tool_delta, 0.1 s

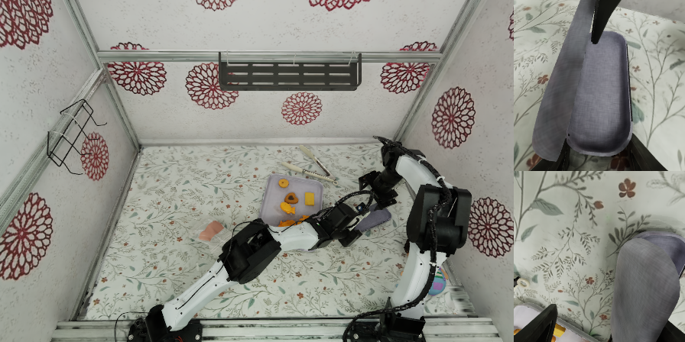R 406 806 560, -9 99 13, 41 16 -90, 83. L 342 864 473, 71 58 40, 48 0 -87, 53. Camera 877, 0 76 65, 100 0 0

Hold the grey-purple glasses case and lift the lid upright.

R501509501495501501499 L496501500500498499485
